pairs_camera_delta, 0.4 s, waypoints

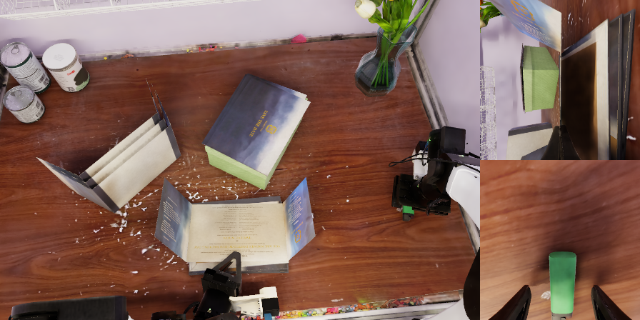R 381 93 893, 5 30 95, 98 16 -10, 63. L -10 201 812, 34 -68 65, 2 70 72, 1. Camera 874, -2 -43 -90

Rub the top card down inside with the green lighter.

R: rotation rx=-0.1 ry=+0.0 rz=+0.0 grip=+1 | L: position x=+0 y=-4 z=-7 rotation rx=+0.3 ry=-0.3 rz=-0.4 grip=-1
